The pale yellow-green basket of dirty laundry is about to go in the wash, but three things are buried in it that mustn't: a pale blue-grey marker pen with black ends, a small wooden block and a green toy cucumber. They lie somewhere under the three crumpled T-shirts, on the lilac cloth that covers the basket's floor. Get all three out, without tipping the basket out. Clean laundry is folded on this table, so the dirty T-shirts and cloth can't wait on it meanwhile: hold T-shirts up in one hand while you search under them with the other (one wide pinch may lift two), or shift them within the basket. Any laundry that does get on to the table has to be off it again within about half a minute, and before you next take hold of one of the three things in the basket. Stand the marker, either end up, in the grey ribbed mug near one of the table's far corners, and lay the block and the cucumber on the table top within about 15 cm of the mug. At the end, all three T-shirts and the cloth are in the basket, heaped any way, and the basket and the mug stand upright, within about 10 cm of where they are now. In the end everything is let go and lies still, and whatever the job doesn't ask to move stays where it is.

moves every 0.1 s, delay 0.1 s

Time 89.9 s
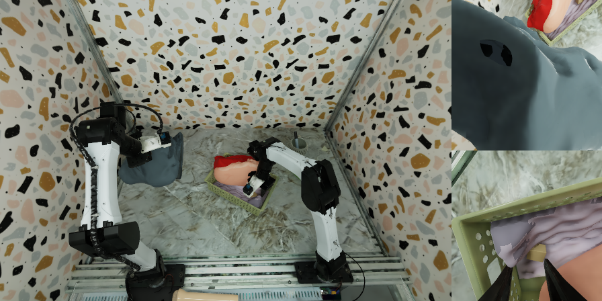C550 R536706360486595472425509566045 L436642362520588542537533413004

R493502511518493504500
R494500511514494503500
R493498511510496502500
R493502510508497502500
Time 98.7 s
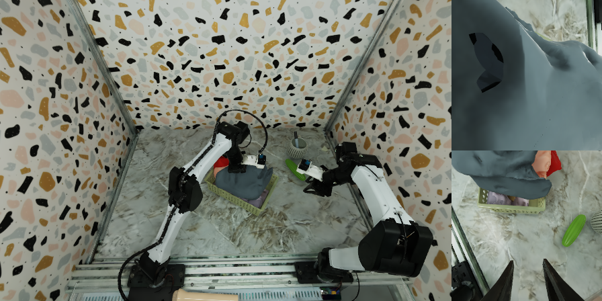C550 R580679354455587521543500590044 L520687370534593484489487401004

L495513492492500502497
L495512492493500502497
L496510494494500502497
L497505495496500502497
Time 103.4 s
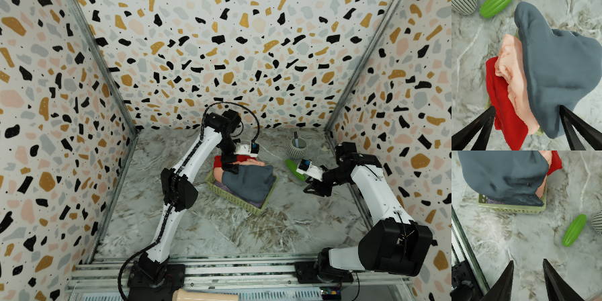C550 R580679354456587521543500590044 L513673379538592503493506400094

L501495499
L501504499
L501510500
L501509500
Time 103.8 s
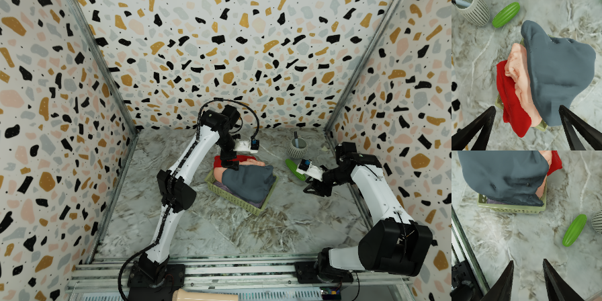C550 R580679354456587521543500590044 L513671379539592505492509401094

L501505501
L501505501
L501505501
L501504501
L501504501
L501504501
L500504500
L500504500
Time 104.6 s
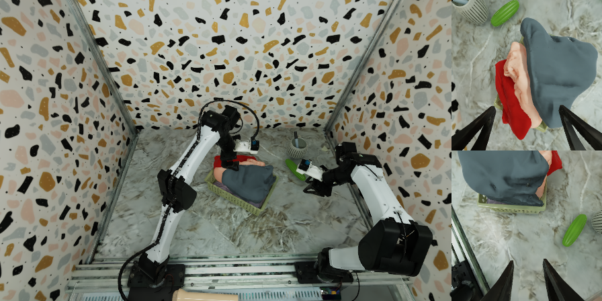C550 R580679354456587521543500590044 L513671379539592505492509401094

L500503499
L500503499
L500503499
hold
hold
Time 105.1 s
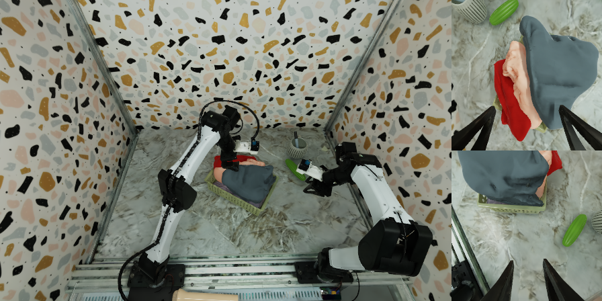C550 R580679354456587521543500590044 L513672379539592504492508401094

hold
hold
L500498500
L500498500
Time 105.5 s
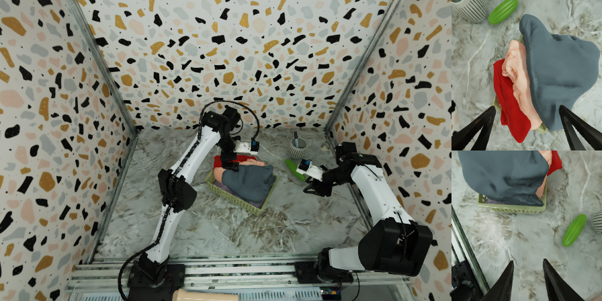C550 R580679354456587521543500590044 L513672379539592504492508401094

L500498500
L508509503498500498500
L516521507497501497500
L520531506495502497500
L522537504494502498500
L520536497492501499500
L519532494493501500500
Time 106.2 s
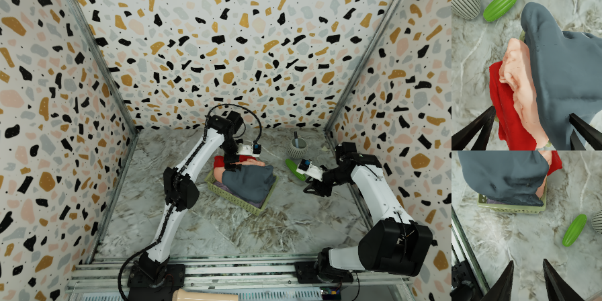C550 R580679354456587521543500590044 L517682381538593500491504401094

L517531491492500501500
L515532490492500502500
L511525491493499501500
L506517493494499501500
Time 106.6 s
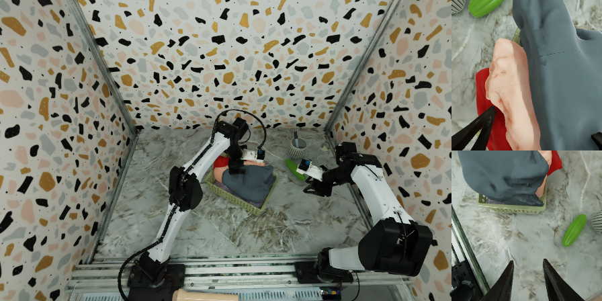C550 R580679354456587521543500590044 L521690380536593496490500401094

L504509495495499500500
L504505496496499499500
L503504496496499499500
L503503495496499499500
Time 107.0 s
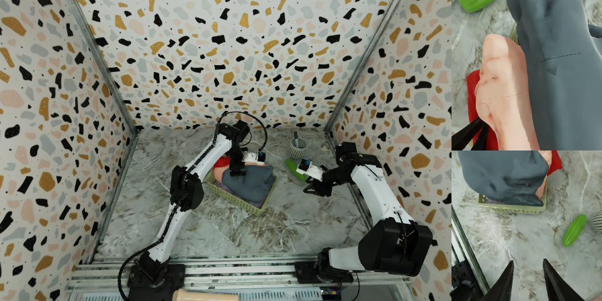C550 R580679354456587521543500590044 L521692380535593495490499400094

L503503495497500499460
L503503495497500499460
L502502496498500500460
L501502497498500500460
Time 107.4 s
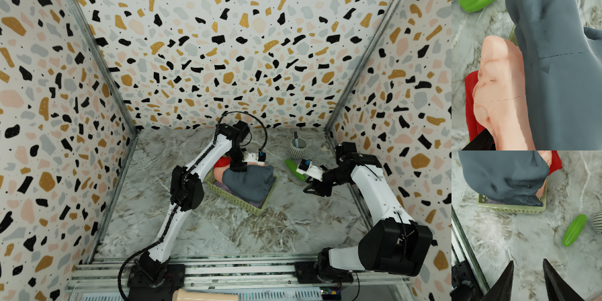C550 R580679354456587521543500590044 L522692379536593494491497400046

L500502498499500500460
L499501498499500501474
L500500500500500500487
L500500500500500500488
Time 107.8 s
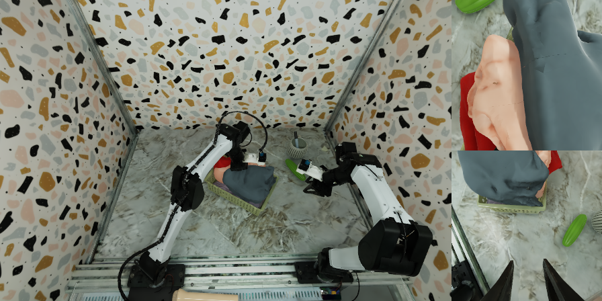C550 R580679354456587521543500590044 L523692378537592491491494401013

L500500501501500500488
L500500502501500500488
L500500502
L500500502
L500500502
L500500503
L499500503
L499501504502500501490
L498501505503500501490
L497501506503500501490
L498484506507500498490
L498466506510500496490
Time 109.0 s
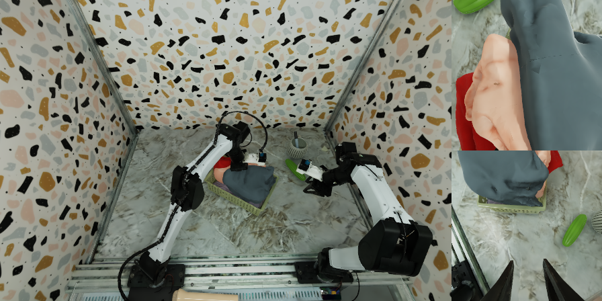C550 R580679354456587521543500590044 L523692378538592491491494401013

L497444505514500492490
L497422505518500488490
L497425505517500489490
L494411503520500486490
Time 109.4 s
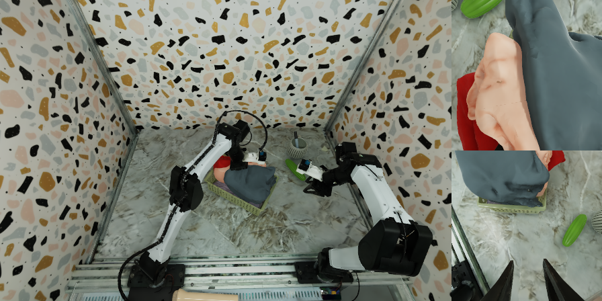C550 R580679354456587521543500590044 L523686378540592495491499400012

L495424503517500487490
L492412502519500485490
L493424502517500487490
L489422500517500487490
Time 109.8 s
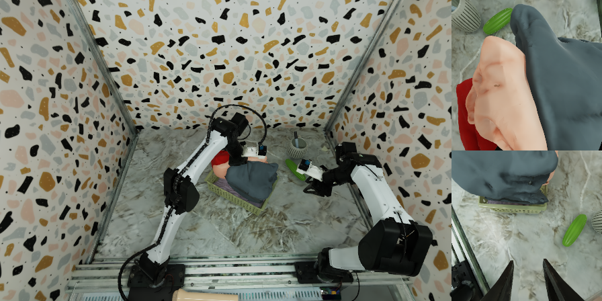C550 R580679354456587521543500590044 L522675377544590502491507401012

L485418498518500486490
L487426497516501487490
L491434498515501488490
L495447498513502490490
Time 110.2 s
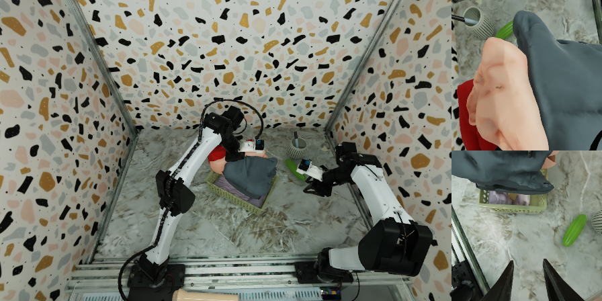C550 R580679354456587521543500590044 L519666377548588508493514401012

L498456499511502491490
L499457500511502491490
L499457500511501491490
L499458500510501491490
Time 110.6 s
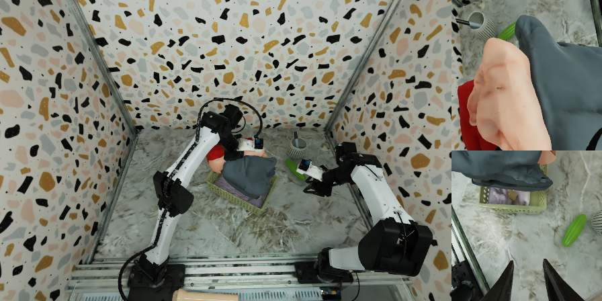C550 R580679354456587521543500590044 L518664377548587509492515401012

L499463500509501492490
L501473501507501493490
L502489501503501496490
L503502502
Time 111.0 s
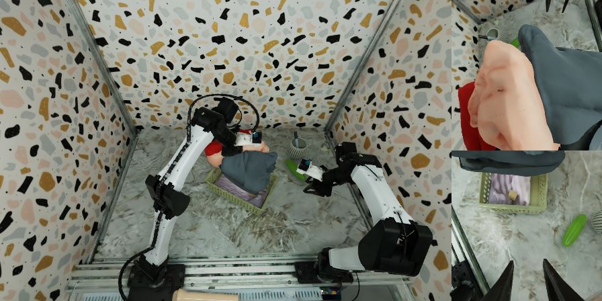C550 R580679354456587521543500590044 L518652376555582517493525403012

L503509504
L502511504
L502511504
L502511504
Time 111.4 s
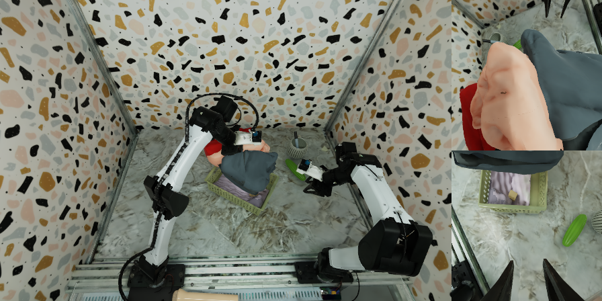C550 R580679354456587521543500590044 L518652376556581517492525404012

L501510503
L501510503
L501509502
L501507501
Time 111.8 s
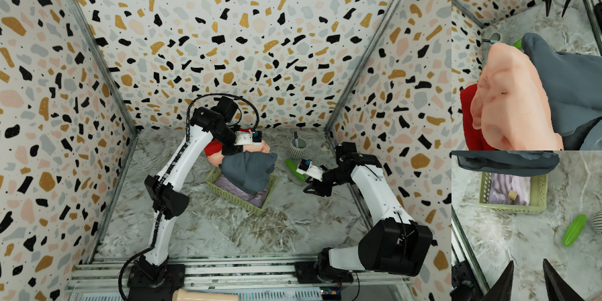C550 R580679354456587521543500590044 L518654377555582516492524403012

L500503500
hold
hold
hold
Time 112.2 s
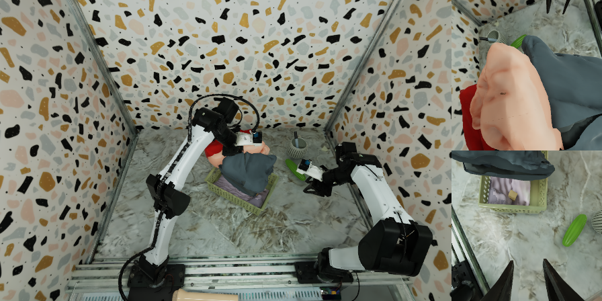C550 R580679354456587521543500590044 L519655377555582515492523403012

hold
hold
hold
hold
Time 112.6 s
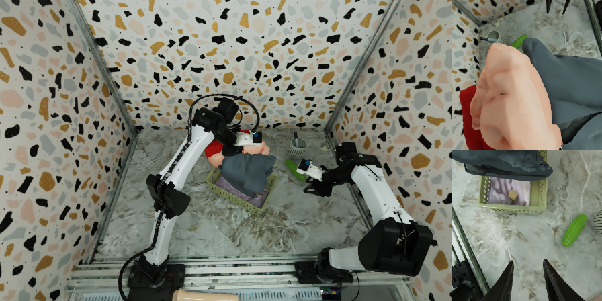C550 R580679354456587521543500590044 L519655377555582515492523403012

hold
hold
hold
hold
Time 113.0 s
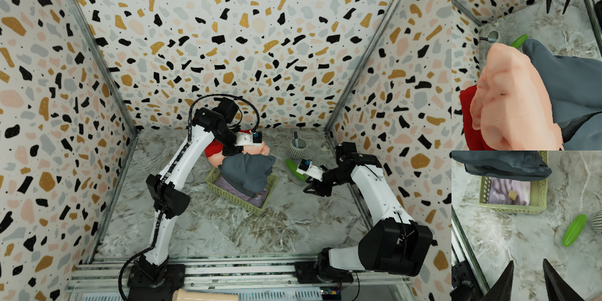C550 R580679354456587521543500590044 L519655377555582515492523403012

hold
hold
hold
hold
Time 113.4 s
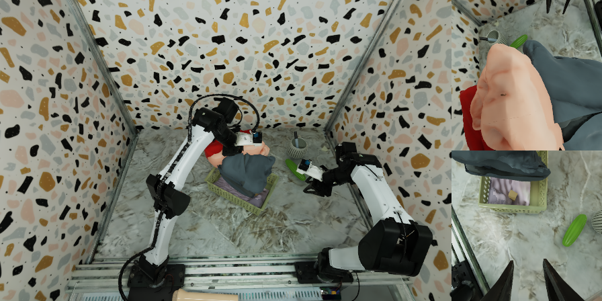C550 R580679354456587521543500590044 L519655377555582515492523403012

hold
hold
hold
hold
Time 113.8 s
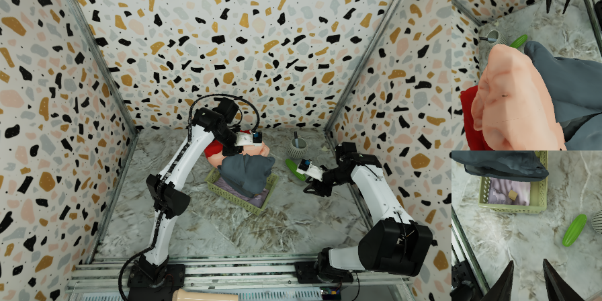C550 R580679354456587521543500590044 L519655377555582515492523403012

hold
hold
hold
hold
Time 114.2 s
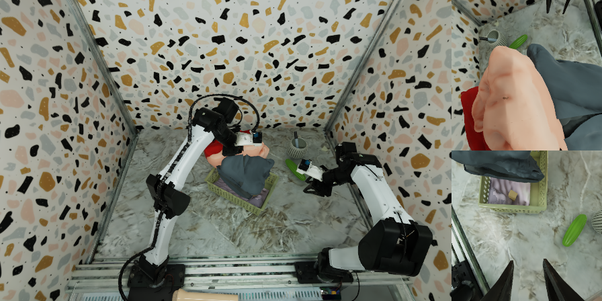C550 R580679354456587521543500590044 L519655377555582515492523403012

hold
hold
hold
hold
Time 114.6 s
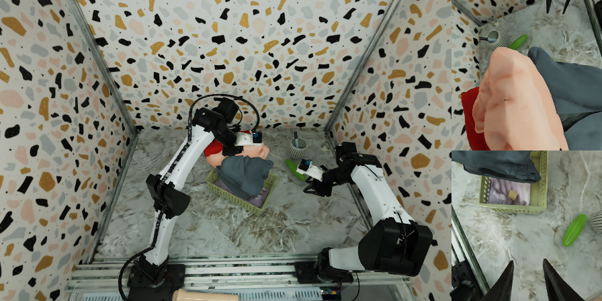C550 R580679354456587521543500590044 L519655377555582515492523403012

hold
hold
hold
hold
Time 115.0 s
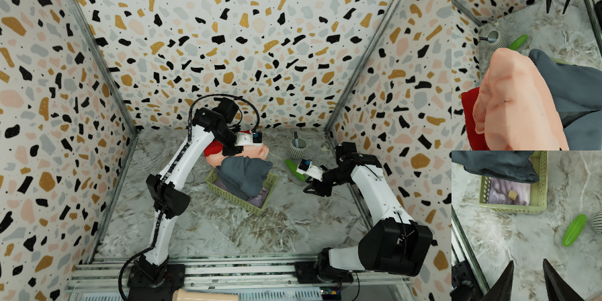C550 R580679354456587521543500590044 L519655377555582515492523403012

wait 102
L489497504501498500490
L478494507502497501490
L469491510502497501490
L465487511504497500490
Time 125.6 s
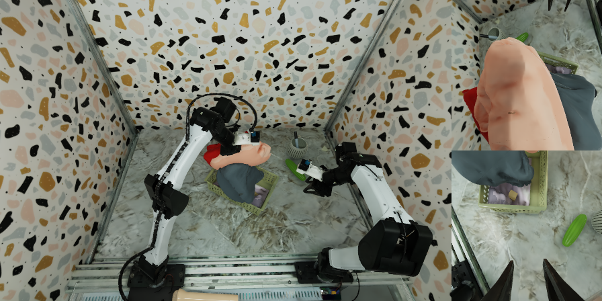C550 R580679354456587521543500590044 L514654379554583517495523403012

R486503502497504498500 L465486510504498500490
R471507504493507497500 L468485508504498500490
R472507504493507497500 L479488505504500500490
R471509507492511496500 L483489505504501499490
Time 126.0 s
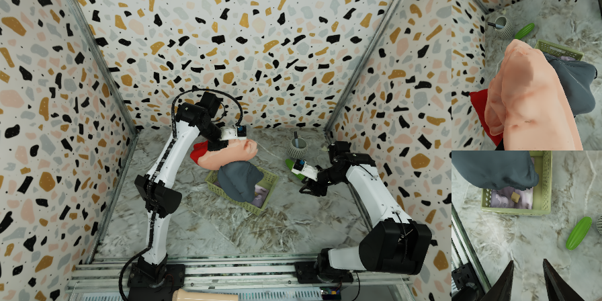C550 R571680353457589516542504591044 L502652382551583521500524403012

R472511510491514494500 L484487505504501499490
R466511512490514494500 L481485506505500498490
R462509514491515494500 L478485508505499498490
R464508516491517494500 L478490509504499499490
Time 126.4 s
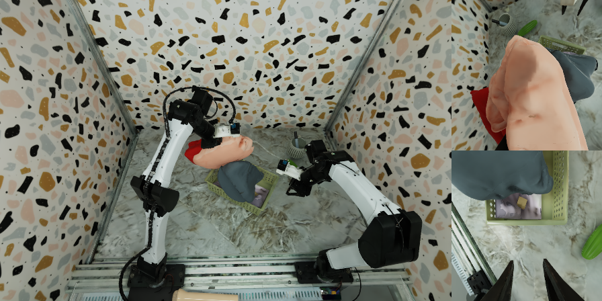C550 R561685353463593508549512586044 L497648383551582524501527404012

R464508516492517494500 L479492508
R464510516492517494500 L486493506
R467511515493516494500 L493498504
R471510513494514495500 L500507504
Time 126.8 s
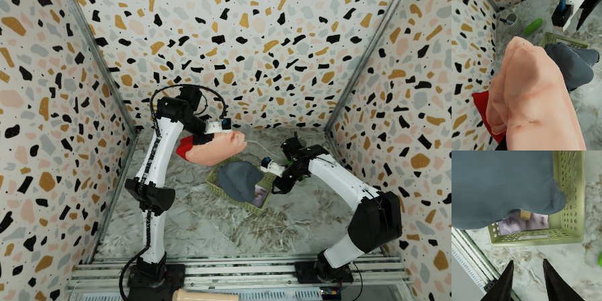C550 R548688356470595501559518578044 L490644384551581528503531405012

R476509512495513495500 L503510505
R486505510498510497500 L504510506
R488504508498508497500 L504509506
R490503507498507498500 L504509506
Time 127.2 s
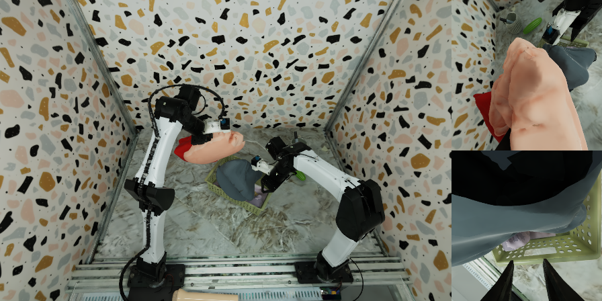C550 R542691358474597498567519572044 L490644384551581528502531405012

R488504507498505498500 L504508505
R489505504498505497500 L503505504
R491505503498504497500 L502502503
R491504502498504497500 L502500502
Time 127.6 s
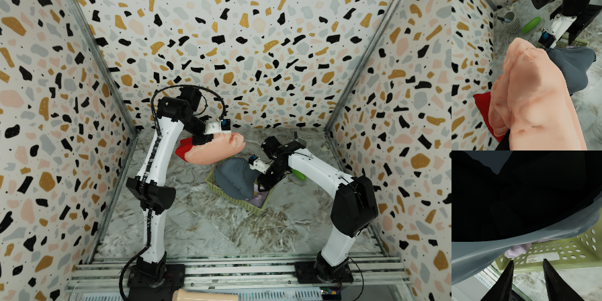C550 R538693359475597497570520569044 L491646385551582526501529404012

R492504503498504498500 L501500502
R492505502497503497500
R495504501498503498500
R497502501
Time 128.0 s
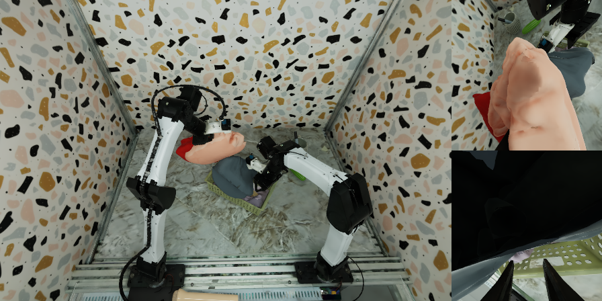C550 R536694360476597495572521567044 L491646385552582526501530404012

hold
hold
hold
hold
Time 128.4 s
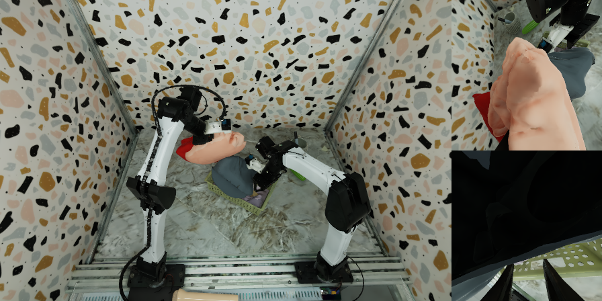C550 R536694360476597495572521566044 L491646385552582526501530404012

hold
hold
hold
hold
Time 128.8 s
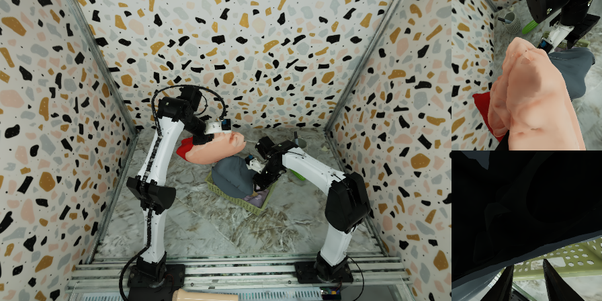C550 R536694360477597496573520565044 L491646385552582526501530404012

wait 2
R499511506495501500500
R499522511491502500500
R498530513488503500500
R499532508488503501500
R500521503491503502500
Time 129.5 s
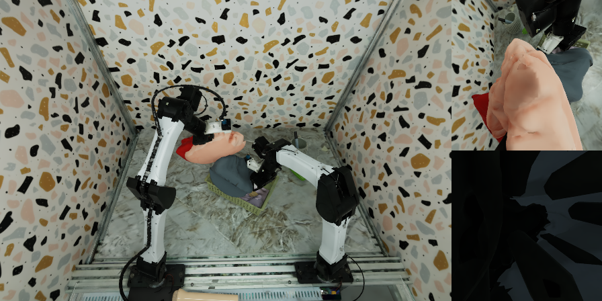C550 R534702364479597488574524562044 L491646385552581526501530405012

R499516499494502502500
R497515498497501502500
R497517498498501502500
R498517498
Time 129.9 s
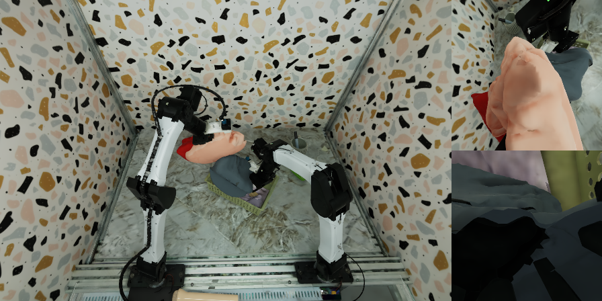C550 R533704364477596486575527561044 L491646385552581526501530405012

R500519496497502500500
R500519496497502500500
R500520495496501500500
R500519494496501500500
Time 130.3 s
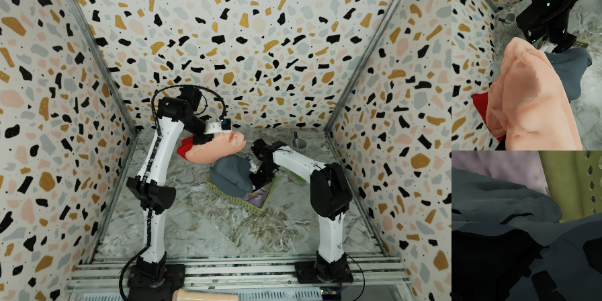C550 R533706365476596487575527561044 L491646385552581526501530405012

R500520493496501500500
R500520492496501500500
R500519492496501499500
R500517493496501499500
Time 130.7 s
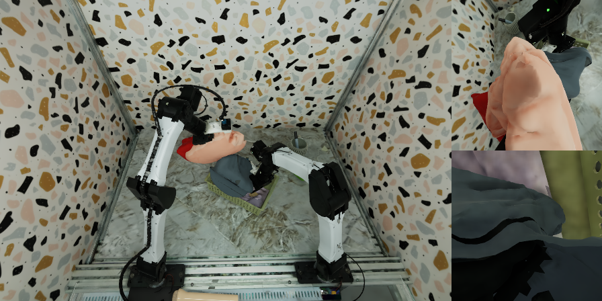C550 R532709365476596486575527560044 L491646385552581526501530405012

R501515493496501499500
R502514493496501499500
R502513493497501499500
R502513493496501499500
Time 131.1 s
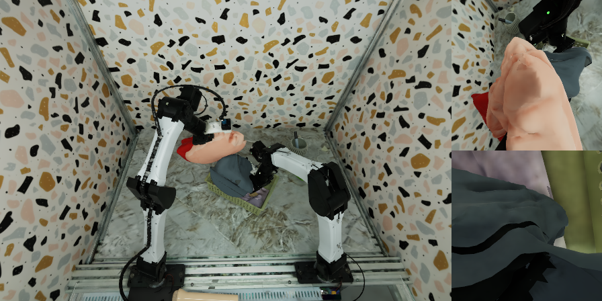C550 R532710365476596486575527560044 L491646385552581526501530405012

R502511493497500499500
R503508495
R504505497
R504503498
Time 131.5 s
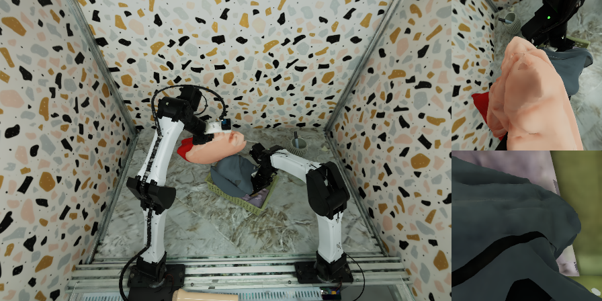C550 R531712363475595484575530559044 L491646385552581526501530405012

R504502499
R504502499
R504502499
R503502499
R503502500
R503502500
R503501500
